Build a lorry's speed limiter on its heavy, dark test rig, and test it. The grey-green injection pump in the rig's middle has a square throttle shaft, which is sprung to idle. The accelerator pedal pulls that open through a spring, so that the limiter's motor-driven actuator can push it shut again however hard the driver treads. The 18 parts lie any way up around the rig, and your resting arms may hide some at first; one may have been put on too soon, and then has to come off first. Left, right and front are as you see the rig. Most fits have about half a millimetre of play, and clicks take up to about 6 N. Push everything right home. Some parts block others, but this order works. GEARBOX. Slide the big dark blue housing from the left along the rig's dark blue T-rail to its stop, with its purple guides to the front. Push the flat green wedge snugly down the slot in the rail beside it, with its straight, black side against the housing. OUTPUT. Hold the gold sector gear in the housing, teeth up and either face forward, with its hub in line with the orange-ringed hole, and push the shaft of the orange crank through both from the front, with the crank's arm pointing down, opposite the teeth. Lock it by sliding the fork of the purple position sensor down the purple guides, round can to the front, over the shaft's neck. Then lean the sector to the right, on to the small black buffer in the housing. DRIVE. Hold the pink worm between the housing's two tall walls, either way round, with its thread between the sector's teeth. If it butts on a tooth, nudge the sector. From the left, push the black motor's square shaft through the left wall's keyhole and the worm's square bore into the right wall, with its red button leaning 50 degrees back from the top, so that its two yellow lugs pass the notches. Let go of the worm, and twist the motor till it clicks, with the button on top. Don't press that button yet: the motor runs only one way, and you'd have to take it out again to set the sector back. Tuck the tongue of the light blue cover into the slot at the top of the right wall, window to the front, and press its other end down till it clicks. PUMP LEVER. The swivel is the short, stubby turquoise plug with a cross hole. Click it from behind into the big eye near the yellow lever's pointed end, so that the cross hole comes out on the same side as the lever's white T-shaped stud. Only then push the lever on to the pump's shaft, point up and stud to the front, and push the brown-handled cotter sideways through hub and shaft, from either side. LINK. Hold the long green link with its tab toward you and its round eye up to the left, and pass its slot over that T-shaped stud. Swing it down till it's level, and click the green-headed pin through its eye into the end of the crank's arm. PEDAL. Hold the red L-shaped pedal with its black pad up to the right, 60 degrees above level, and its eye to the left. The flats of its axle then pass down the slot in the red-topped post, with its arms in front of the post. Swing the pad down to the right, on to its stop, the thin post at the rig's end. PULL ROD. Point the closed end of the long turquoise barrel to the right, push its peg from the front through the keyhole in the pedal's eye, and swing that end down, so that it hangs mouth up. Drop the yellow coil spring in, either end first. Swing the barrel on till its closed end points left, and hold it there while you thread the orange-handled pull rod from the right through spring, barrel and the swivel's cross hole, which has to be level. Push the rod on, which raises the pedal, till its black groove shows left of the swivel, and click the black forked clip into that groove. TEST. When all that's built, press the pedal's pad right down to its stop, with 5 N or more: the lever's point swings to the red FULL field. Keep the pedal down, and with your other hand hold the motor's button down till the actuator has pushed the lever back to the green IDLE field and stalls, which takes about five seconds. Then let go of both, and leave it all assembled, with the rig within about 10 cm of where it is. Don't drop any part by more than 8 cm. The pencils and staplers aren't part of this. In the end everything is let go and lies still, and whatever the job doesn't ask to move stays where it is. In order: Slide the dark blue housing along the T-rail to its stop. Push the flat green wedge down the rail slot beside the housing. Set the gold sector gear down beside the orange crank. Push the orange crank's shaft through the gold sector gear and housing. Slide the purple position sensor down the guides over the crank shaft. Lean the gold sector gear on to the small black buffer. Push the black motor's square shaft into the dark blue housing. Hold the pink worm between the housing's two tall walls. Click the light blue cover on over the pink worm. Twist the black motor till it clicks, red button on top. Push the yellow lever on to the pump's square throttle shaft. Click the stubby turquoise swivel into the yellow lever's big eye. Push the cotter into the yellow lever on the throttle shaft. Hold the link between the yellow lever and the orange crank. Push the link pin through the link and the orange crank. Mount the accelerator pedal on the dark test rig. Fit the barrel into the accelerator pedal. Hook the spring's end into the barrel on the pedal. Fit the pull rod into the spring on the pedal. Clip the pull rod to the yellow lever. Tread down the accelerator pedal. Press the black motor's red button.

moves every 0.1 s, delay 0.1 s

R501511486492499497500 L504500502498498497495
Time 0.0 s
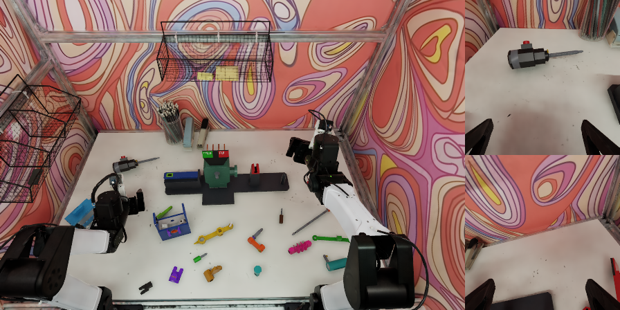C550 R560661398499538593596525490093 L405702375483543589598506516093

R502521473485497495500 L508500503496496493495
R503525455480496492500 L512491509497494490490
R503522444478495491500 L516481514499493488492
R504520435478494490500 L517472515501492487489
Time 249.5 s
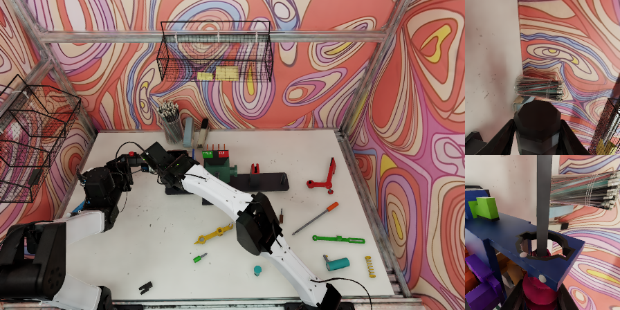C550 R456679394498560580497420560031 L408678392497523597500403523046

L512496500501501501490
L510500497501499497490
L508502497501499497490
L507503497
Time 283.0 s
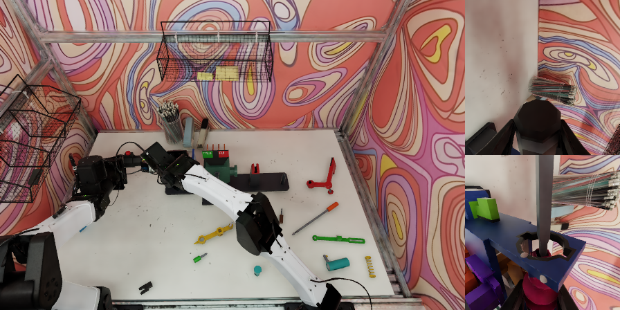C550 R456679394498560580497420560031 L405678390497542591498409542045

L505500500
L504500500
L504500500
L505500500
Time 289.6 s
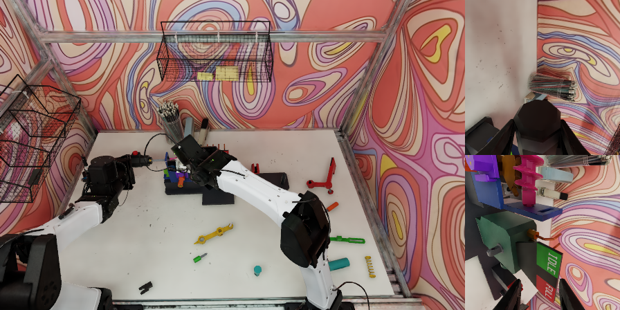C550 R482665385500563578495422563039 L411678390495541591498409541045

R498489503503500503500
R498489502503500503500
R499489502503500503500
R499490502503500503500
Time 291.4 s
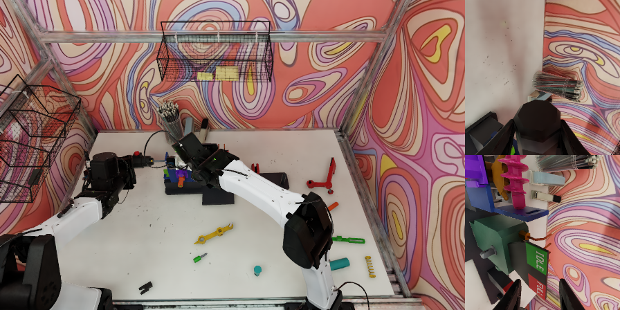C550 R481662385498560580497420560039 L412678390496547588497412547045

L510509498480501499490
L509511497484501499490
L511511496484501498490
L510511496484501498490
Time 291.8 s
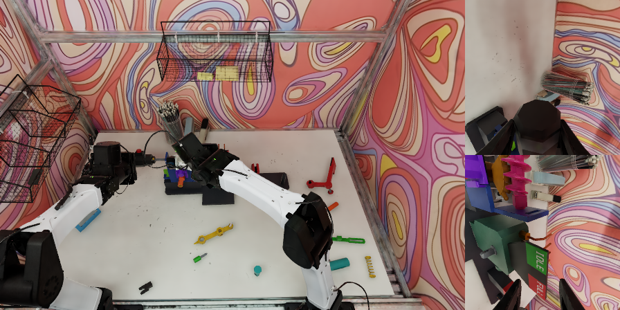C550 R481662385498560580497420560039 L414677390495560580498420560045

L507509497486500499490
L507508497485500499490
L507509495483500499490
L506509497486500499490
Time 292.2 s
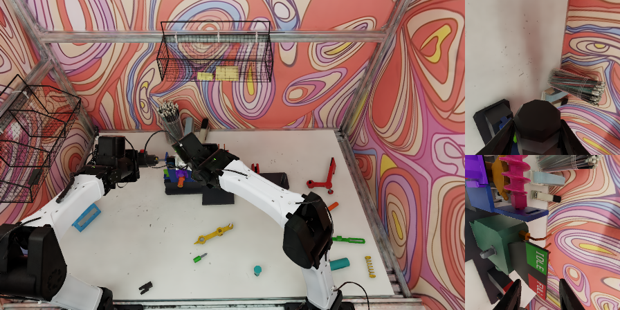C550 R481662385498560580497420560039 L416677390496568574497426568045

L506510495485500500490
L507512493482500500490
L505511494485500500490
L505510494484500499490
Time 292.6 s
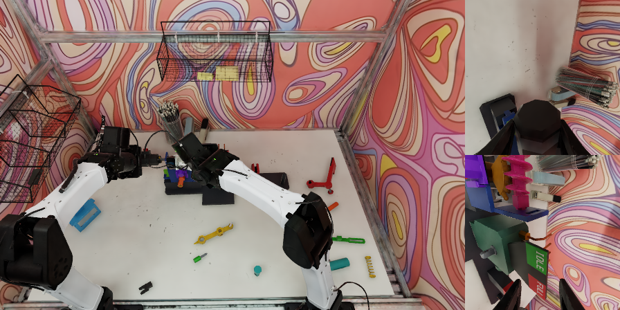C550 R481662385498560580497420560039 L419676391497576565496435576045

L505511491483500499490
L505510494485500500490
L505509495487500500490
L505509494487500500490
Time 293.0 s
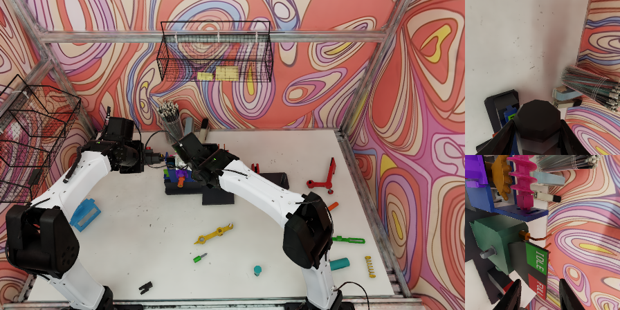C550 R481662385498560580497420560039 L421676392498582558496442582045

L504508497488500500490
L503508496491500500490
L501509495493500500490
L500508494494500500490
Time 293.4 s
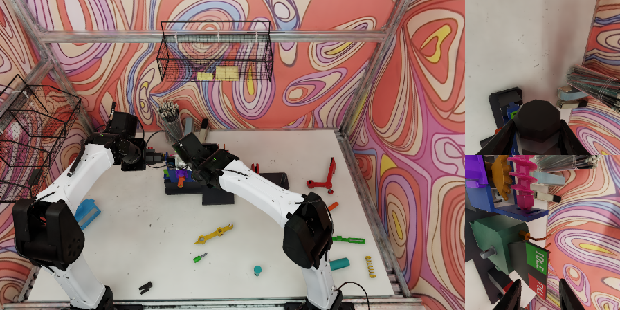C550 R481662385498560580497420560039 L422676392498585552496448585045

L499507495495500500490
L499507496495500500490
L500507497496500500490
L499506498496500500490
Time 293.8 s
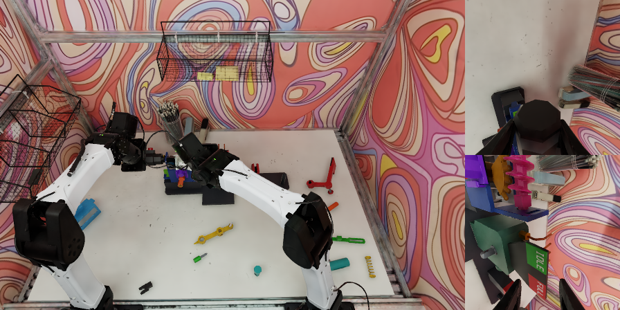C550 R481662385498561580497420560039 L422676391498587550496450586045

L499506498
L499503499
hold
hold
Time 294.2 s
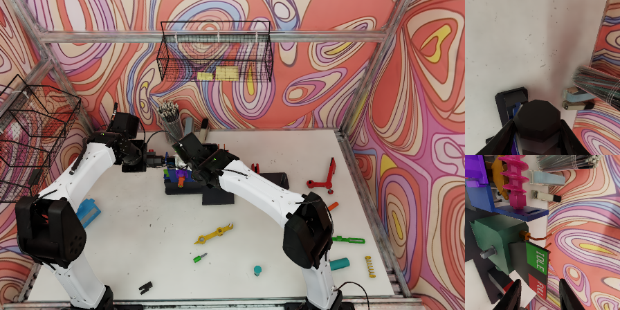C550 R481662385498561580497420561039 L423678391498588547496453588045

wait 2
L500499501
L500498501
L501498501
hold
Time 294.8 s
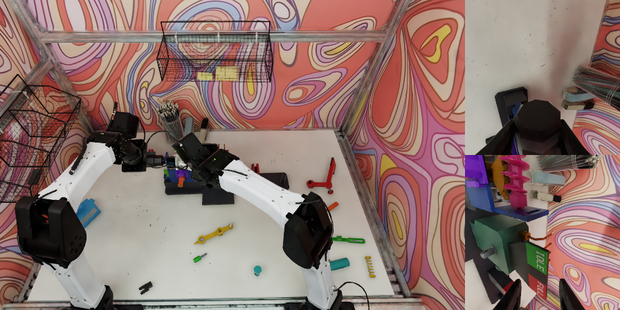C550 R481662385498561580497420561039 L423677391498588547496453588045

L502500500
L503501500
L505501500
L507500500501500499490
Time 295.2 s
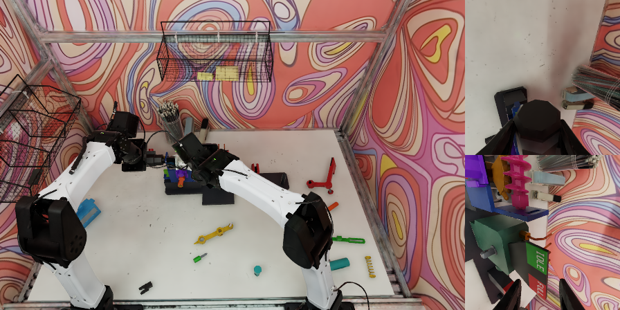C550 R481662385498561580497420561039 L423677391498588547496453588045

L507500499
L507500500
L508500500
L510500500501501499490
